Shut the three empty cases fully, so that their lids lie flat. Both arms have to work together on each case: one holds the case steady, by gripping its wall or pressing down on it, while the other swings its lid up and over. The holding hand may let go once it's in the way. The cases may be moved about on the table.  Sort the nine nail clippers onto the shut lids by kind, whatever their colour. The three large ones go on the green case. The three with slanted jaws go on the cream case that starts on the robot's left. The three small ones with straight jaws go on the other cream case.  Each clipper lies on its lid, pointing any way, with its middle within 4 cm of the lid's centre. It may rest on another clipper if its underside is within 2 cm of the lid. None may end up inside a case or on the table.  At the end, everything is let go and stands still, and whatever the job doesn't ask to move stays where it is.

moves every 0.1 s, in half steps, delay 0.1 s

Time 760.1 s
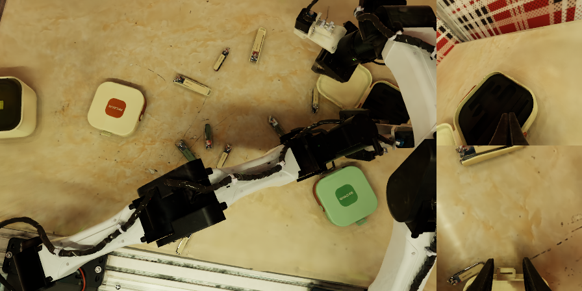C580 R550683333472594518553500585032 L586685301584541535519538410000

L498510498
L498508498
R500504498 L498508498
R499510496 L498508498
R500510498 L498508498
R500510498 L498508498
R498506500 L498508498
R498506500 L498508500
R498506500 L498508498
R500506500 L498508498
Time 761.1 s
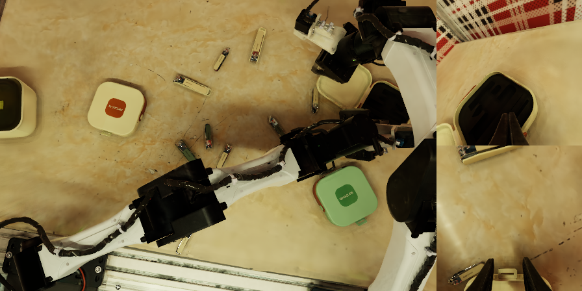C580 R550683333472594517553500585032 L586685301584541535519538410000

R498504498 L498508498
L498508498
L498508498
L498508498
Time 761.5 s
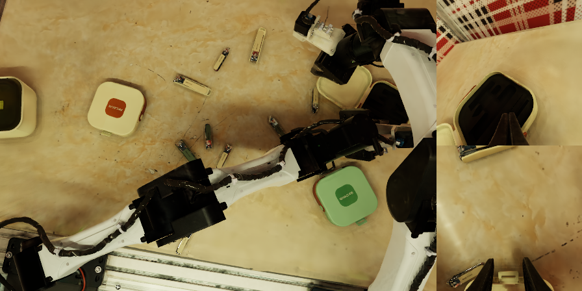C580 R549684333472594517553501585032 L586685301584541535519538410000

L498508500
L498508498
L498506500
L498508498
R502498500500500500486 L498514500
R502498500500500500486 L498522498
